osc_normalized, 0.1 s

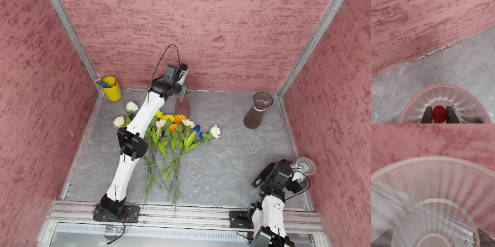R 193 -502 118, 45 -83 -32, -88 -48 1, 92. L 579 37 225, 68 -31 -67, -42 -91 0, 18. Camera -131 -8 988, 54 2 -84, 5 -100 1

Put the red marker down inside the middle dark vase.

[0.000, 0.000, 0.000, 0.000, 0.000, 0.000, -0.90, 0.000, 0.000, 0.000, 0.000, 0.000, 0.000, 0.30]
